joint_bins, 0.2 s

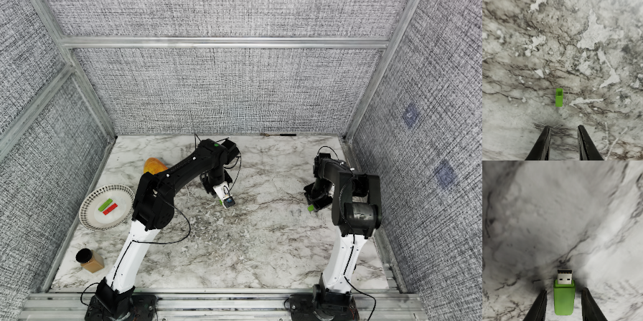R joints -6 115 75 -50 -1 55, 352 -344 13, -2 0 -100, -88 -47 1, 33. L joints -34 141 129 -78 0 115, 383 33 59, -2 2 -100, -50 87 3, 24. Camera -138 -56 893, 64 0 -77, 0 -100 0

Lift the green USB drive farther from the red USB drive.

128 128 128 128 127 130 0 126 128 121 137 127 126 67
